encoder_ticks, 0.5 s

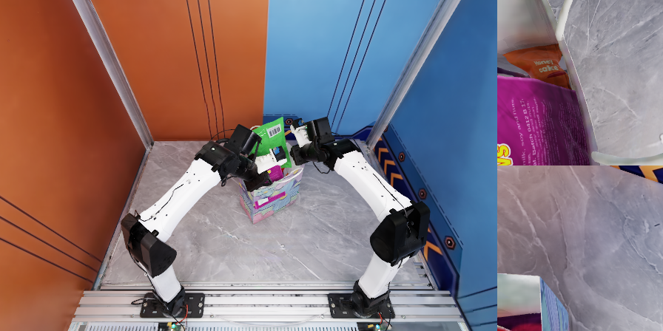R joints 22 102 99 -43 -1 -2, 454 -116 246, 64 27 -71, 41 -91 1, 23. L joints -37 99 107 -63 20 30, 305 -1 280, 23 -60 -76, -95 -30 -5, 22. Camera -138 51 879, 64 1 -77, 0 -100 -1
2301,3211,3175,1561,2038,2029,23,1624,3170,3269,1333,2276,2387,22

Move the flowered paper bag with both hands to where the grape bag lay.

2301,3201,3278,1457,2014,2024,24,1631,3206,3369,1235,2280,2400,22
